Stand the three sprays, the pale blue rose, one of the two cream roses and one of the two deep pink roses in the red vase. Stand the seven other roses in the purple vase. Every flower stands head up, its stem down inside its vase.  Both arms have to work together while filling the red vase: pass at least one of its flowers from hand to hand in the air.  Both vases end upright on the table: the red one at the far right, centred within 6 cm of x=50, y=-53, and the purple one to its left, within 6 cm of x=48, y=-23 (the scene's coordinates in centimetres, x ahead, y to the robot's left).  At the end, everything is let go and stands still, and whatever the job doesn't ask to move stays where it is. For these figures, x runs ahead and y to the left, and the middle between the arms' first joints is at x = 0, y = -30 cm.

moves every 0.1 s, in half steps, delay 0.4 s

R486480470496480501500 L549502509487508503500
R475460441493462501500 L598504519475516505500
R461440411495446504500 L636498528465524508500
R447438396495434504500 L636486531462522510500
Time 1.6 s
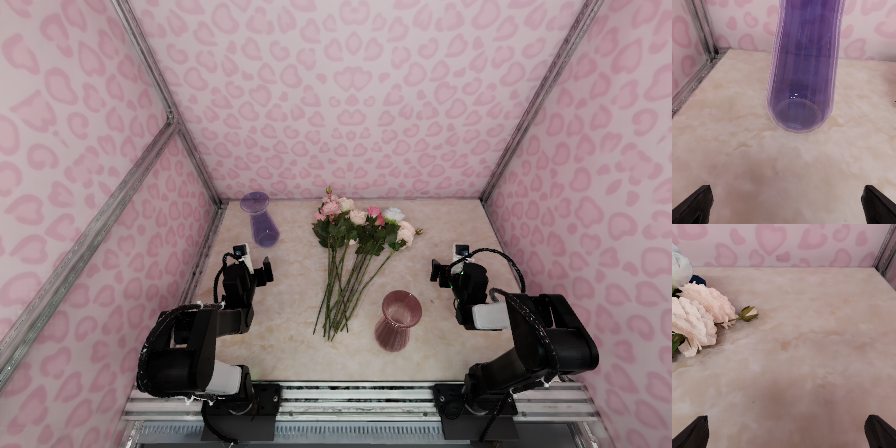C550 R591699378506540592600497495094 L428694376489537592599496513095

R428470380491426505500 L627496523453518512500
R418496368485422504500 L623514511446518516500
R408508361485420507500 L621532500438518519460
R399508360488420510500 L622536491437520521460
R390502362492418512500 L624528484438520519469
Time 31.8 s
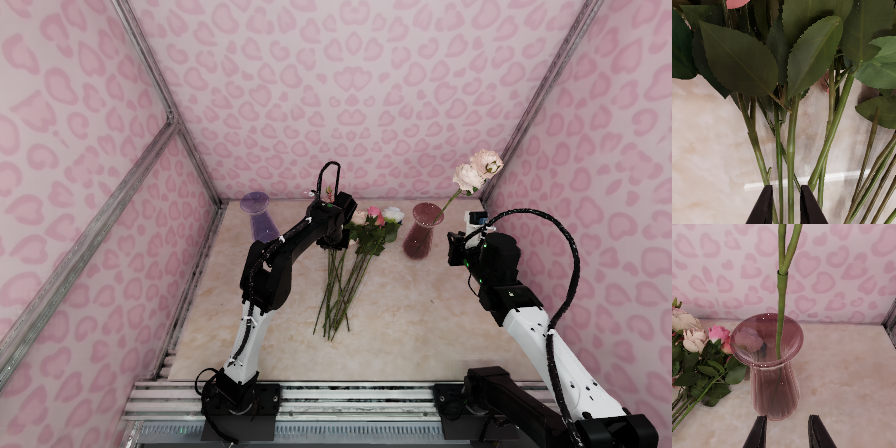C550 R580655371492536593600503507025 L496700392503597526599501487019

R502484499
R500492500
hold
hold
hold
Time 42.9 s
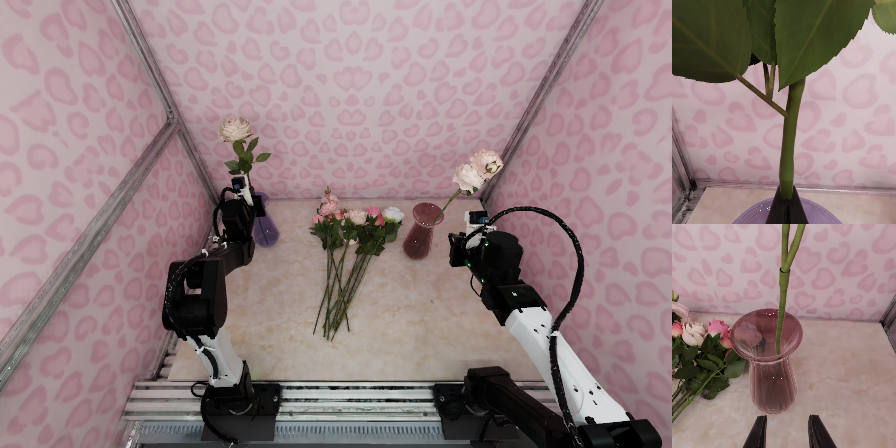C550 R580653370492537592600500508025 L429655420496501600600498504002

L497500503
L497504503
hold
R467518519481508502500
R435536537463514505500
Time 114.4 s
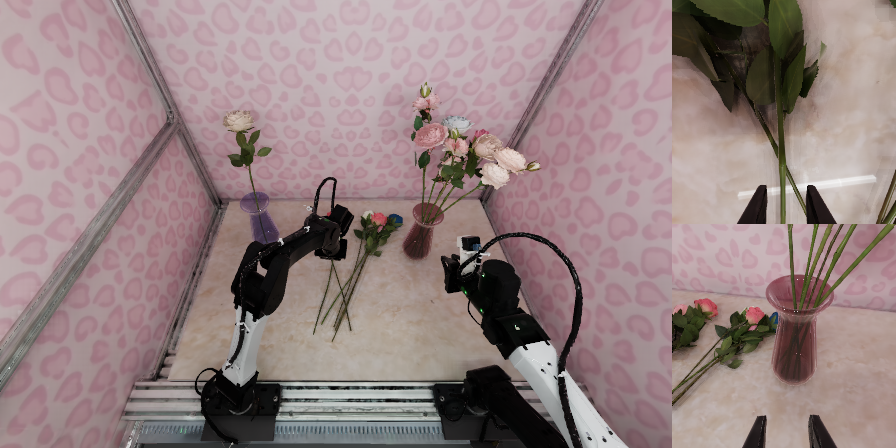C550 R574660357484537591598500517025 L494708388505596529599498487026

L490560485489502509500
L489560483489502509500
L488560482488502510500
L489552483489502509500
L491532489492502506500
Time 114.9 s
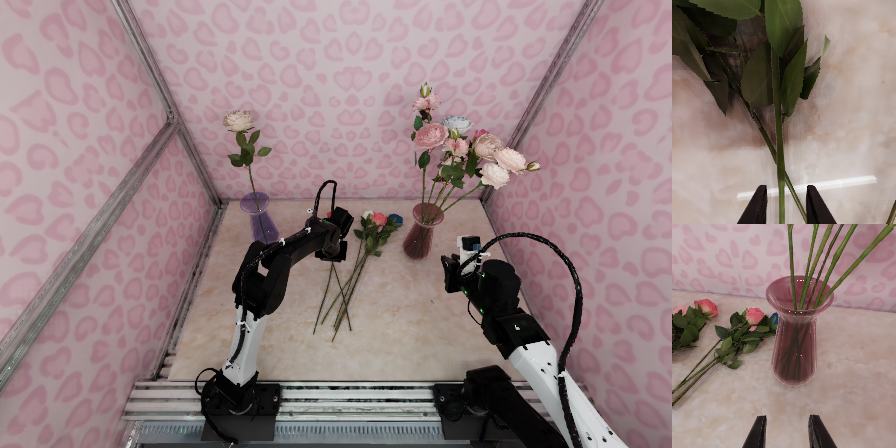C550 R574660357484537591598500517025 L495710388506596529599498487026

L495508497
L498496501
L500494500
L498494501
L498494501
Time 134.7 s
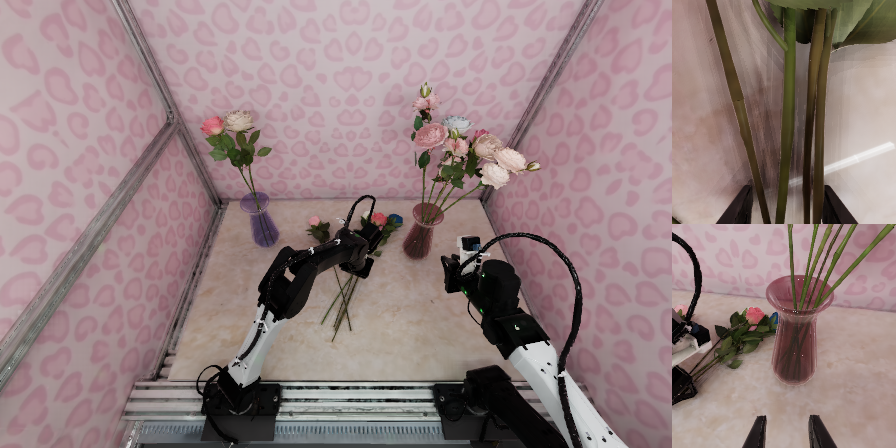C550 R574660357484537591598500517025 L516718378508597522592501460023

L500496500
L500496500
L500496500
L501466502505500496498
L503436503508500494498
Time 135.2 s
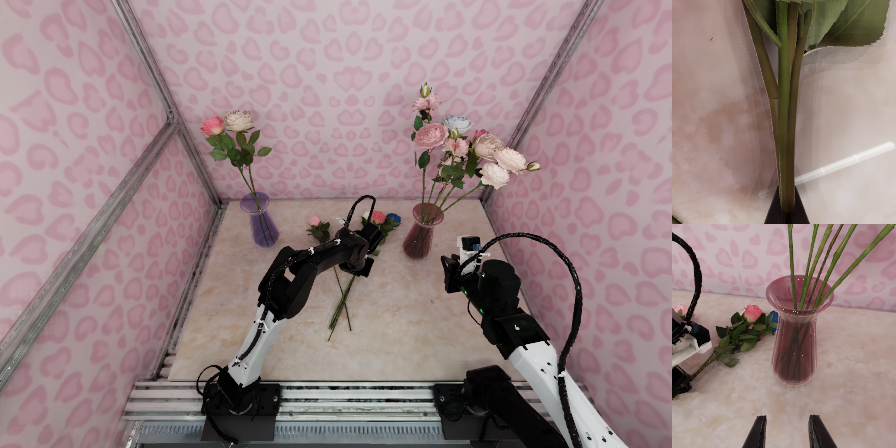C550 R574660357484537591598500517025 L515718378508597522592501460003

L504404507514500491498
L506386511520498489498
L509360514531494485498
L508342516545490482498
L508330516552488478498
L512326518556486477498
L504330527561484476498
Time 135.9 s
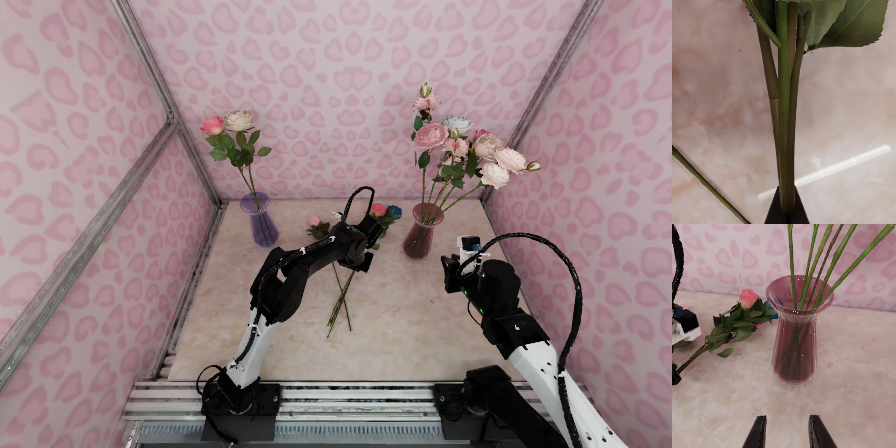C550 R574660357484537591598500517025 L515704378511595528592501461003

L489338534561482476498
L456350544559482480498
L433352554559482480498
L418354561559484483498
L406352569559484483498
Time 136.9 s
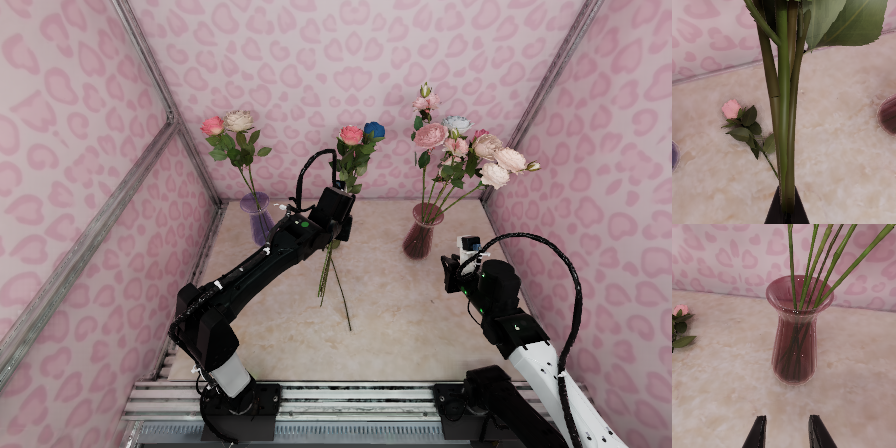C550 R574660357484537591598500517025 L495647385517560578597503477003

L415334535561486489498
L416330530562486491498
L415324525564488489498
L414314521566488490498
L415300515571490489498
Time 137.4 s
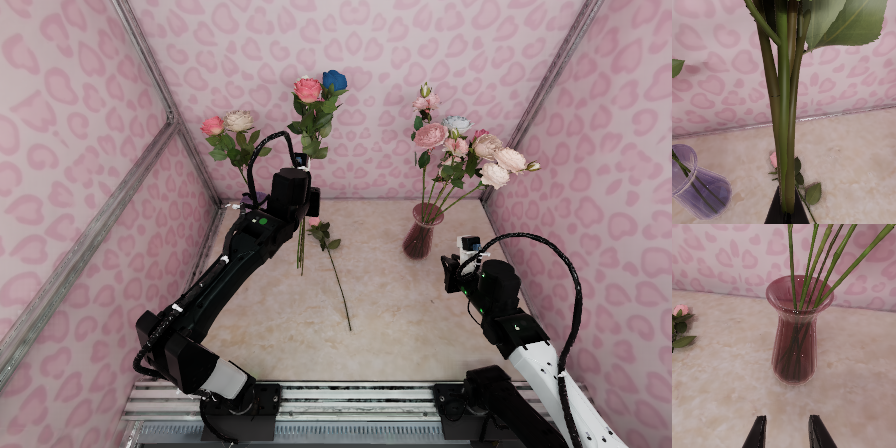C550 R574660357484537591598500517025 L477625390510538592599504487003

L413296520574492489498
L409300525576494489498
L412346556562498491498
L421398590547504495498
L436454614532510498498
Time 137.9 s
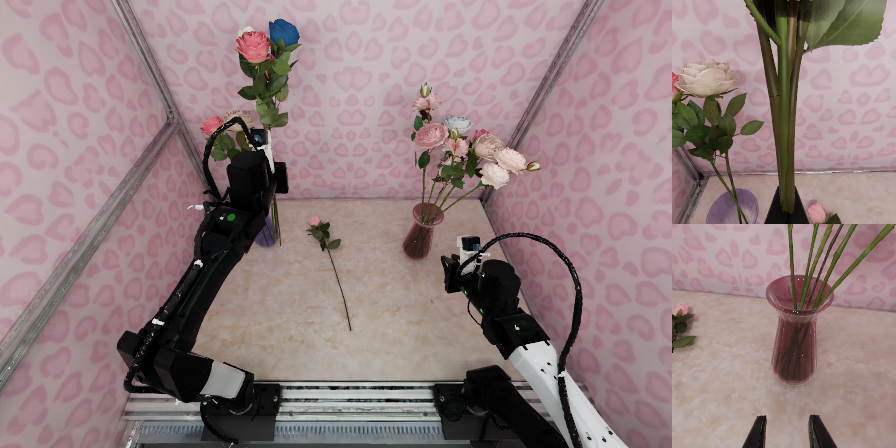C550 R574660357484537591598500517025 L456605395497514599600504502003

L446494621523514499498
L464504599520516499498
L478492572524516498498
L498462535530514499498
L510438515533512499498
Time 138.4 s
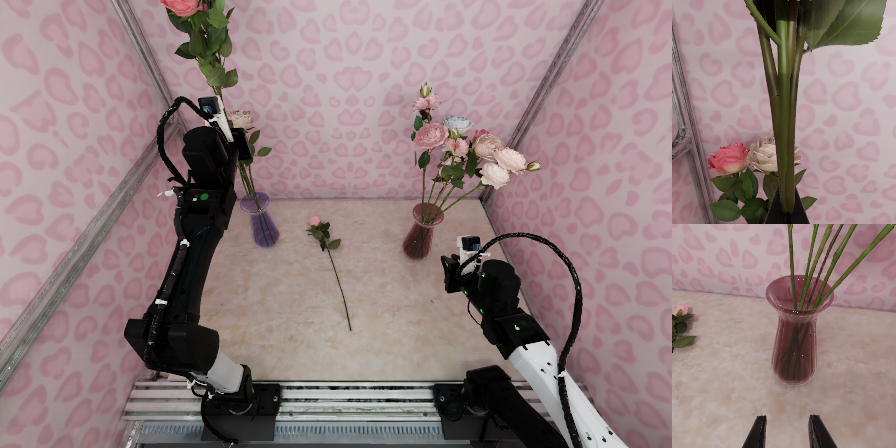C550 R574660357484537591598500517025 L433589408489493599599499511003

L512434506531510500498
L511442507527508501498
L508448506524506501498
L508450506524506501498
L507452505523506499498
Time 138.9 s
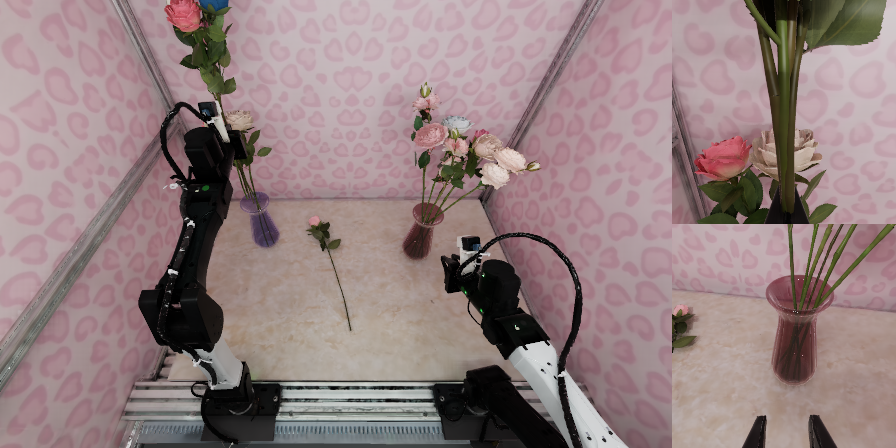C550 R574660357484537591598500517025 L428597419492495600600498508003

L504460505520504499498
L501468502516502500498
L499476498511500501498
L497484497506500501498
L499492498
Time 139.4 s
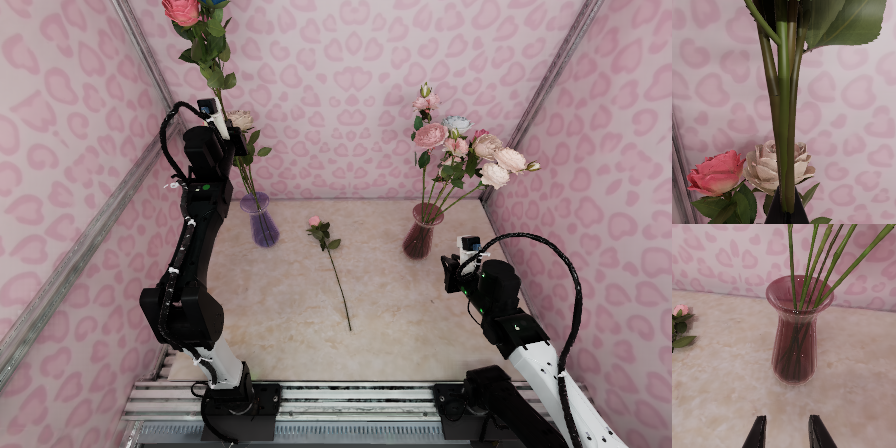C550 R574660357484537591598500517025 L429594420495489599600497505003

hold
L501506502
L500510503
L500510503
L500510503
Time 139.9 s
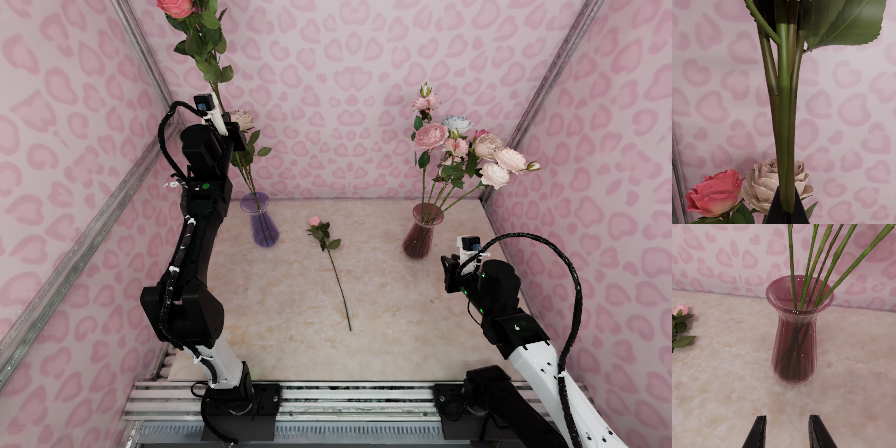C550 R574660357484537591598500517025 L429589419496483598600497504003

L500510503
L500510503
L500508503
L501508502
L500508500
L500506500
L500506500
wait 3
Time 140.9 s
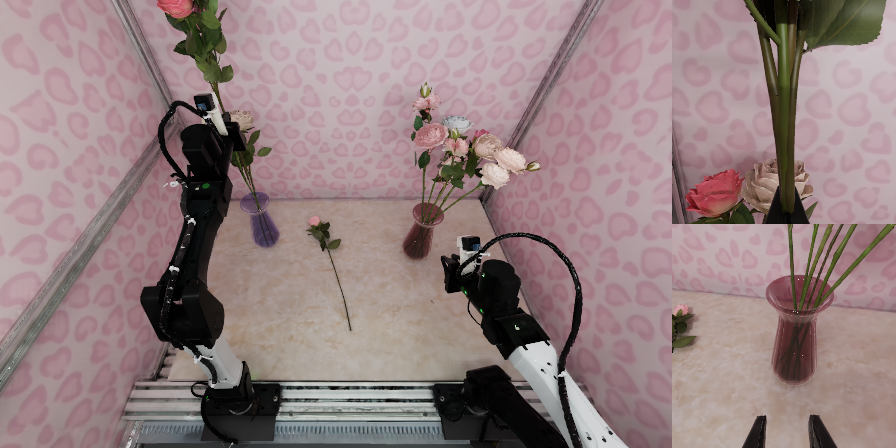C550 R574660357484537591598500517025 L429590420496484599600497504003

L500534500501498502498
L503564500502498506498
L504598502501498507498
L505588493506498508498
L504564486513498507498
L505546483519498508498
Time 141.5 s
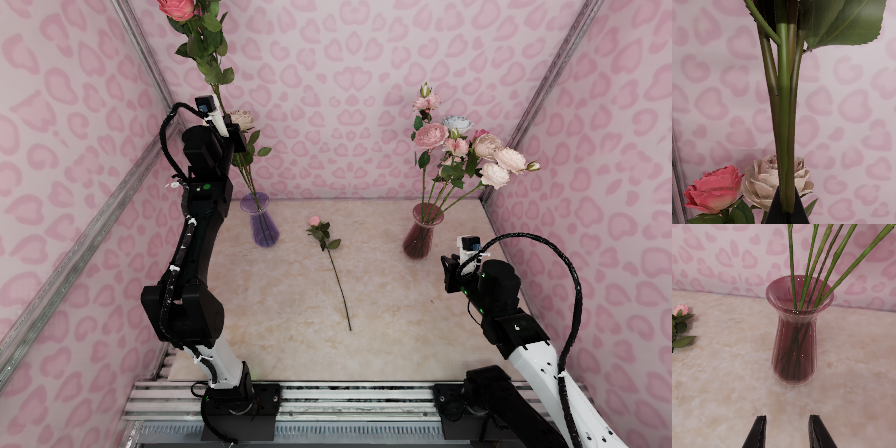C550 R574660357484537591598500517025 L429595421496486599600497504003

L506540485519500508498
L508546491518500509498
L507556496513500510498
L509574505508500509498
L509590511504500507498
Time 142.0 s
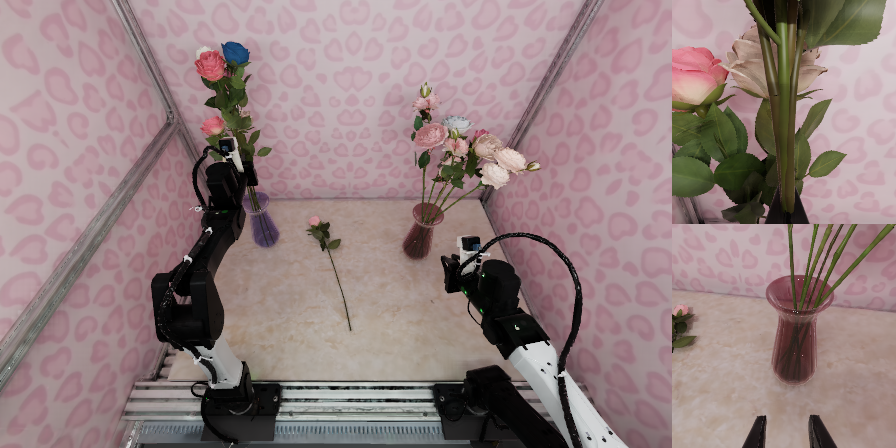C550 R574660357484537591598500517025 L429628423495497600600500505003

L509598511501500507498
L509576505505500506498
L508550501509500505498
L509510498514500504498
L507490496513500503498
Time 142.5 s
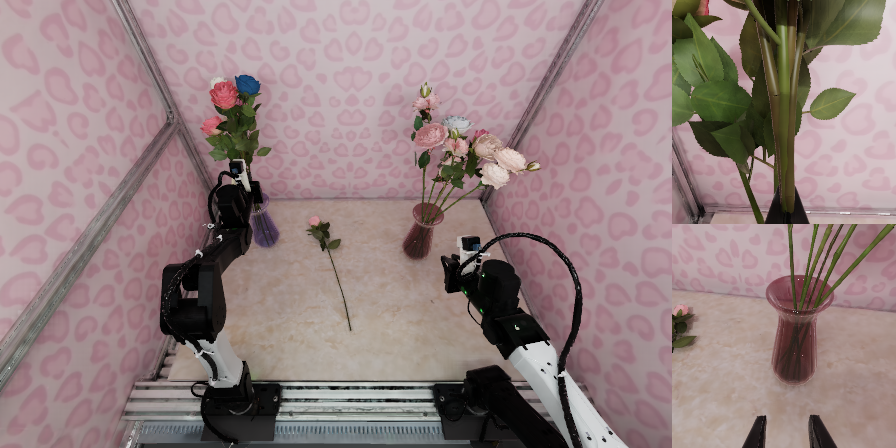C550 R574660357484537591598500517025 L429647424496500600600504504003

L507490496510500502524
L509492498508502501524
L509494498507502502517
L509502498
L506510498
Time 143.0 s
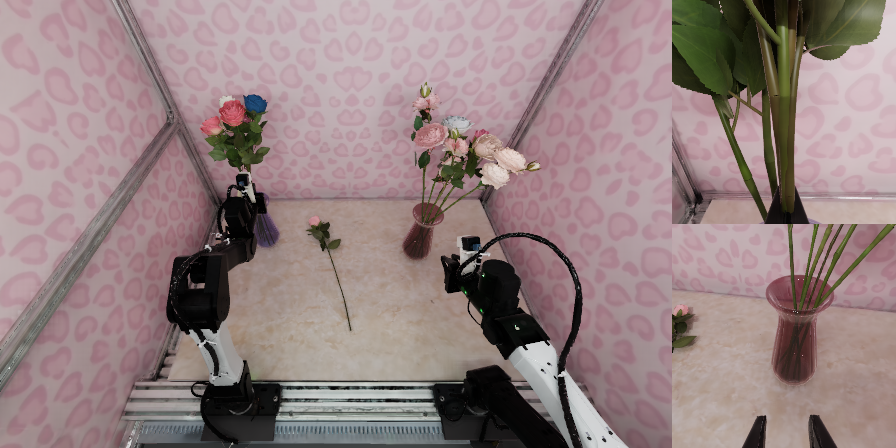C550 R574660357484537591598500517025 L429654424495499600600505505006

L504512499
L503502453
L507488407
L518482380487496497500
L528472379481494495500
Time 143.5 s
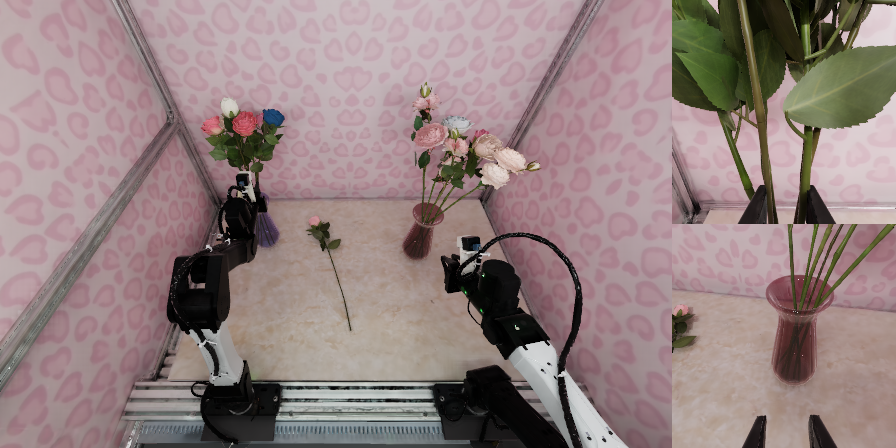C550 R574660357484537591598500517026 L430652424496495600600505504025

L553496423465492492500
L570544456446488490500
L580594487426486488500
L580612497419484489500
L571604499419480489500
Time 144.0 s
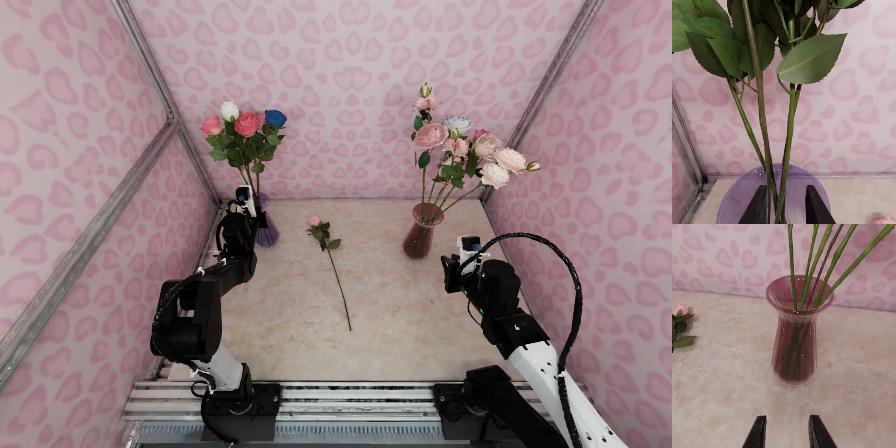C550 R574660357484537591598500517026 L436650405496501600600505504025

L569610496417478490500
L565610488416476491509
L563606479414476493509
L559602465414476493505
L553600454414478493500
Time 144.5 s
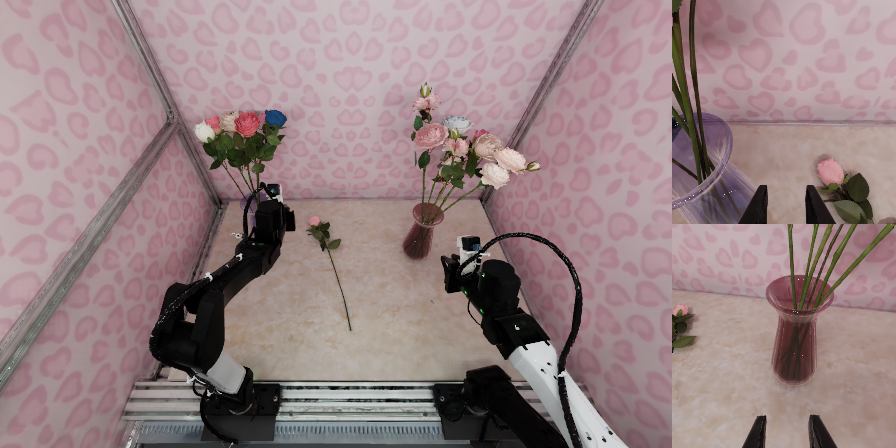C550 R574660357484537591598500517026 L456663406496537593600500504025

L549602437412478494500
L549602424412480494500
L551608407410484494500
L551608394410484494500
L553618387408484492500
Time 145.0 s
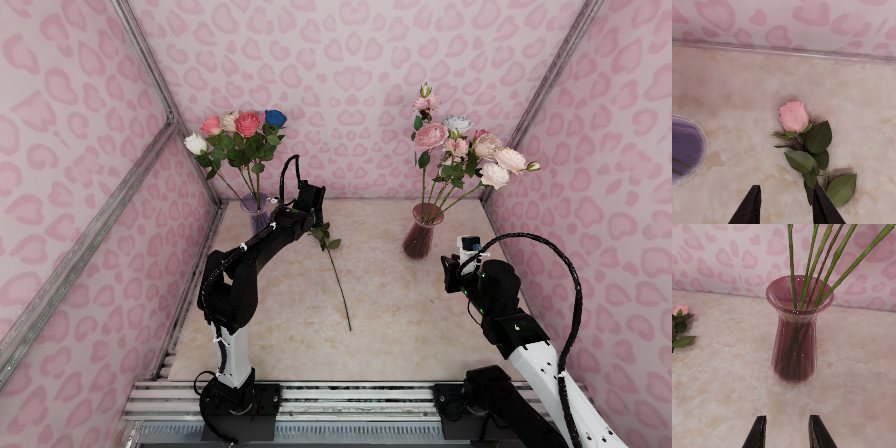C550 R574660357484537591598500517026 L476681409494576564599497512034

L557624384408484492500
L530586398429486496500
L505544414450490502500
L483500431468490505500
L479480455481492505500
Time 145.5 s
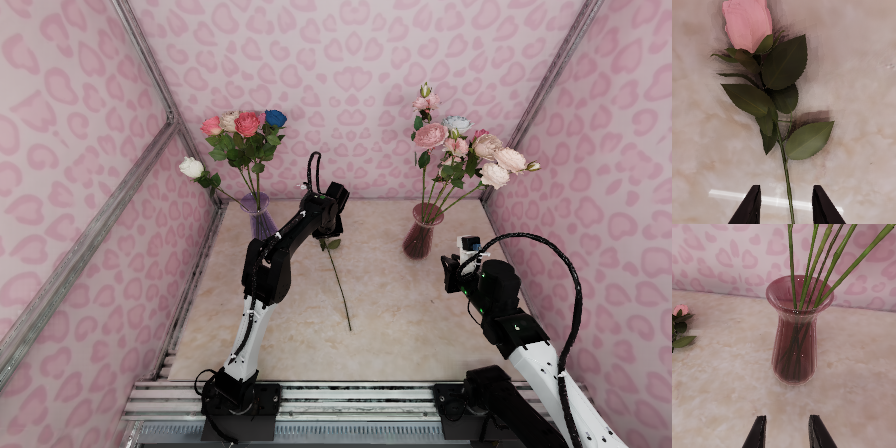C550 R574660357484537591598500517026 L491700402499596530598496518034

L479480465485492504500
L481478467487494506500
L482480471488496504500
L484482477491496505500
L486488480491498505500
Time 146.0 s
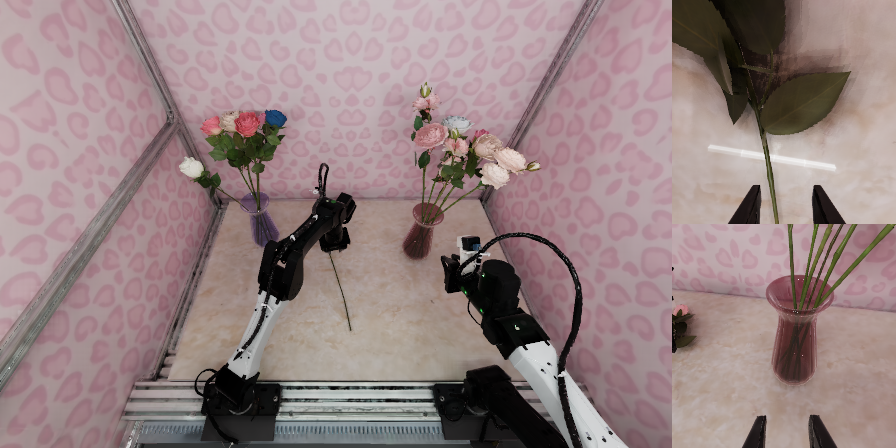C550 R574660357484537591598500517026 L495710394500600509598498522034

L489488486494500502500
L494490492
L496498495
hold
hold
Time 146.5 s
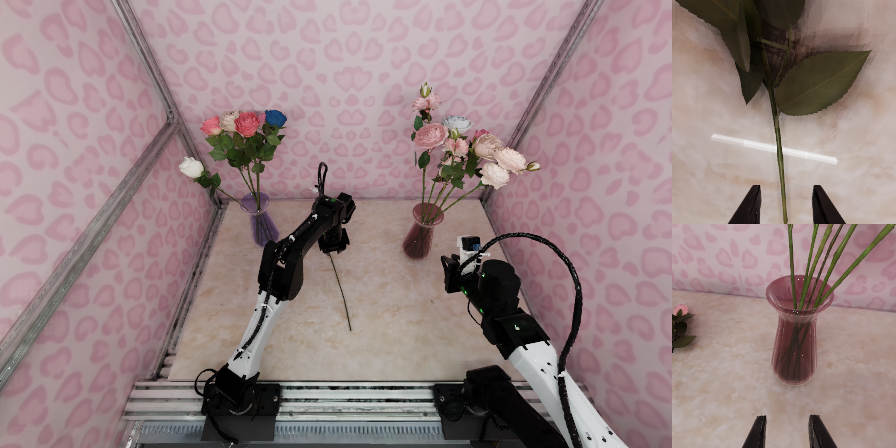C550 R574660357484537591598500517026 L494708391498600504597500524034

hold
hold
L499518498503498500500
L496532495
L497542497503496500500
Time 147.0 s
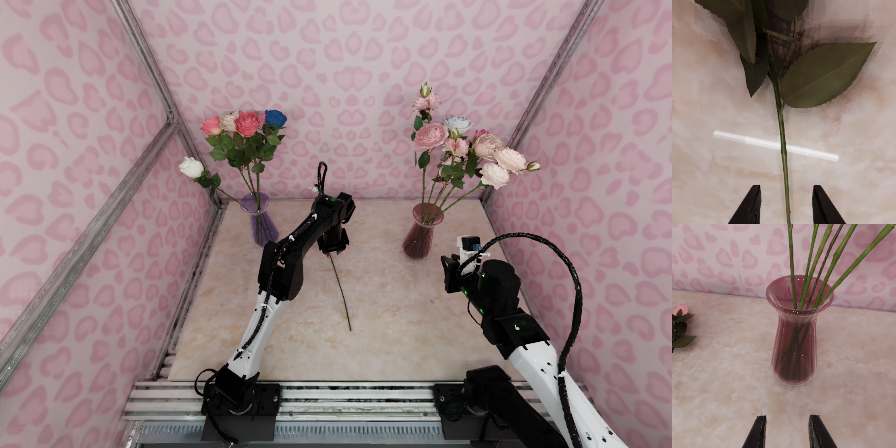C550 R574660357484537591598500517026 L494708390498600503597501524034

L501540507504494499500
L504530512506494498500
L504524512506496498500
L503522510506496498500
L503520510
L503518510
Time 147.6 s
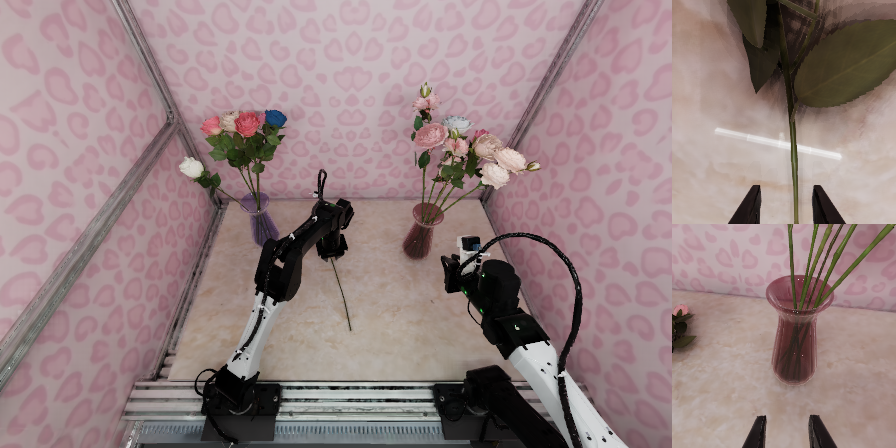C550 R574660357484537591598500517026 L492713388497600501597503524034

L503518510
L502520506
L501518504
L501512504
L502508506
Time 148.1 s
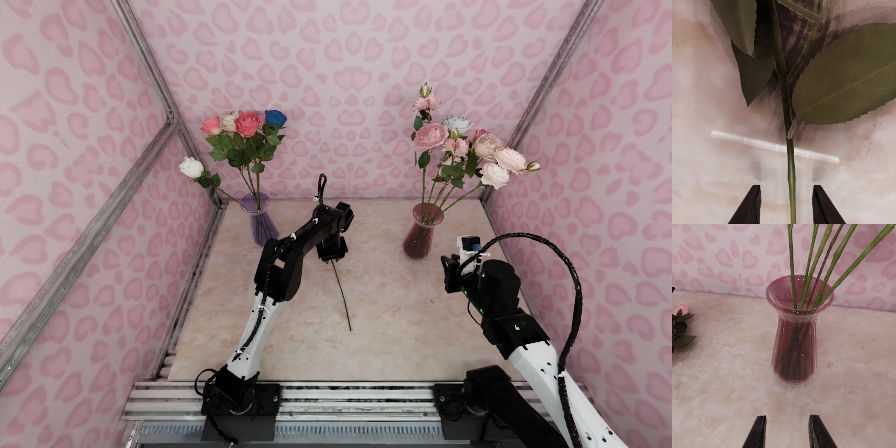C550 R574660357484537591598500517026 L493717388498600502597501525034

L501508504
L500508503
L498508501
L498506501
hold
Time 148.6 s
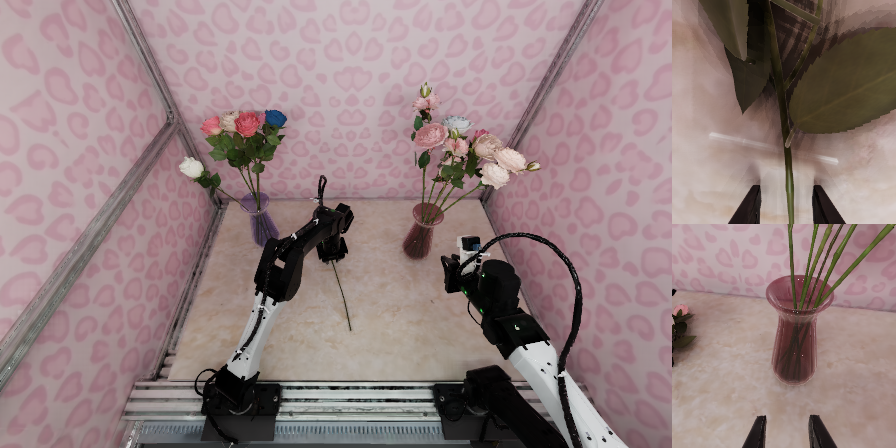C550 R574660357484537591598500517026 L493718389498600503597501525034

hold
L498508501
L498512501
L500512500
L499512498
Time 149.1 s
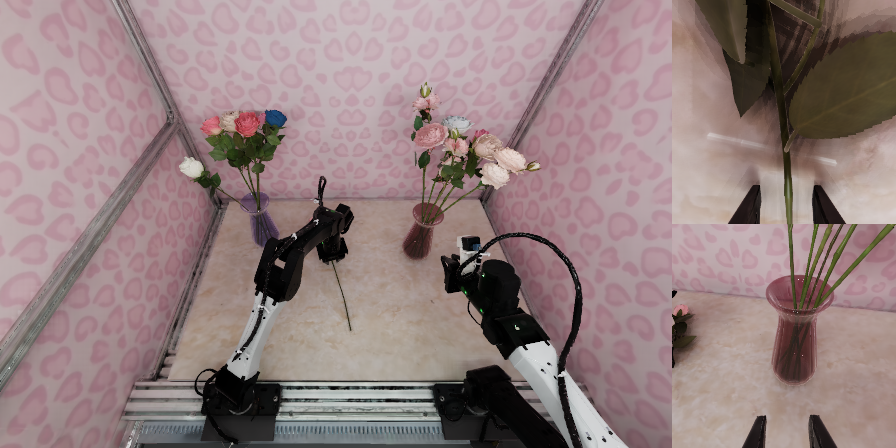C550 R574660357484537591598500517026 L493719389499600504596500526034

L499510498
L497512500
L497510500
L497510500
L497510500
L499510498
L499510498
L500500500
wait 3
L500500500500500500466
L500500500500500500466
L500500497500500500486
hold
hold
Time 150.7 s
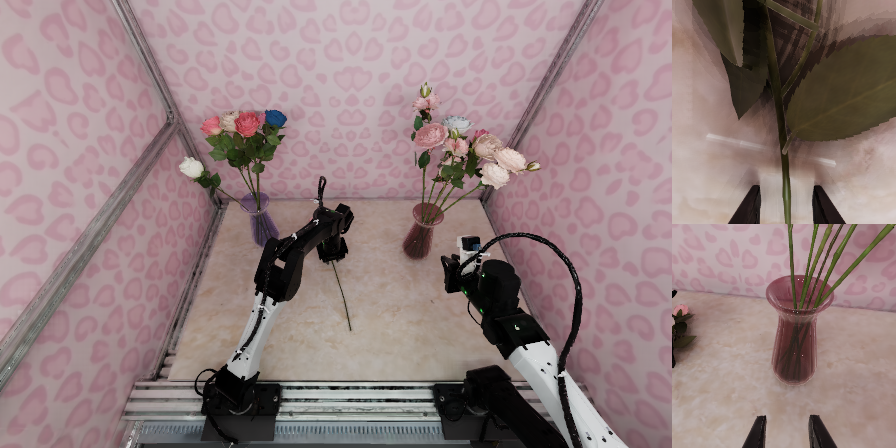C550 R574660357484537591598500517026 L493719389499600504596500526024

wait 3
L498470501504500502500
L498440504508500504500
L497406505514500504500
L498374510521500506500
L503330513536504507500
L506302513550506508500
L505288509557508510500
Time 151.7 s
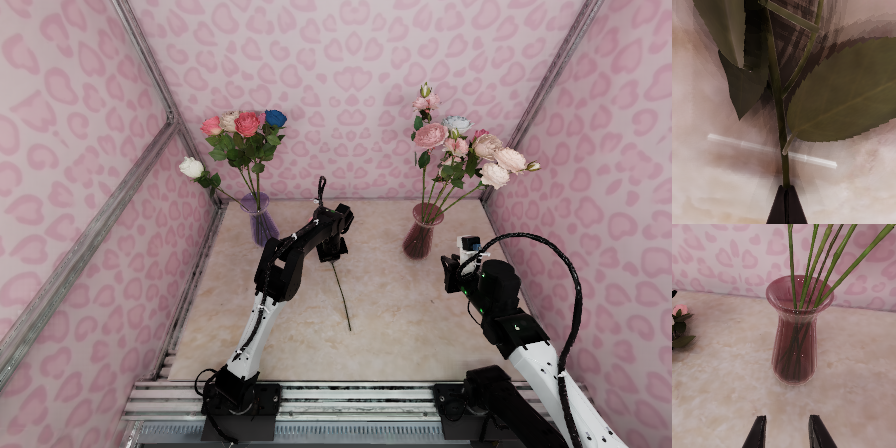C550 R574660357484537591598500517026 L492719389497600504596502527001

L499290508560508513500
L485308507561506515500
L475318510561506515500
L453318515565510514500
L438316519569512511500
